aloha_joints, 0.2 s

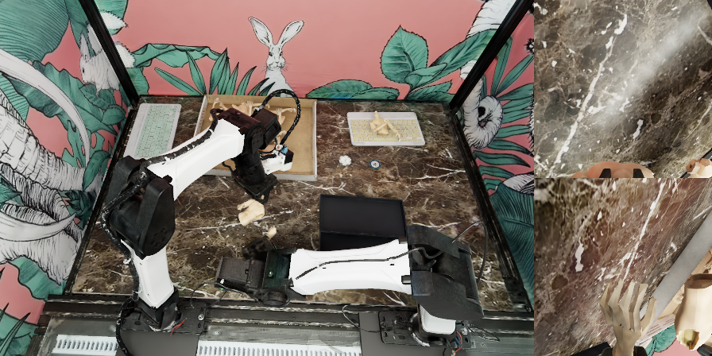R joints 85 108 74 -39 43 -46, 153 76 98, 70 12 -71, 58 49 65, 11. L joints -31 106 89 -73 13 13, 267 84 129, -13 -21 -97, -70 -67 24, 14. Camera -119 46 831, 54 3 -84, 5 -100 -1
[-0.548, 1.847, 1.549, -1.273, 0.235, 0.229, 0.15, 1.487, 1.893, 1.293, -0.684, 0.756, -0.796, 0.12]

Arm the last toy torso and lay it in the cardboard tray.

[-0.559, 1.820, 1.514, -1.262, 0.239, 0.207, 0.00, 1.473, 1.879, 1.333, -0.660, 0.756, -0.817, 0.00]
